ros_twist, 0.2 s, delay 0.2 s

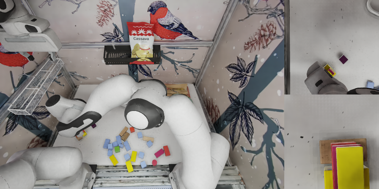R 251 349 139, 4 1 -100, 77 64 4, 47. L 339 353 578, -3 0 -100, -1 -100 0, 78. Camera -120 -58 881, 65 0 -76, -1 -100 0

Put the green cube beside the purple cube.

right_twist: {linear: {x: -0.050, y: -0.138, z: -0.006}, angular: {x: 0.02, y: 0.01, z: -0.22}}
right_gripper: {position: 0.049}
left_twist: {linear: {x: 0.000, y: 0.000, z: 0.000}, angular: {x: 0.00, y: 0.00, z: 0.00}}
left_gripper: {position: 0.078}
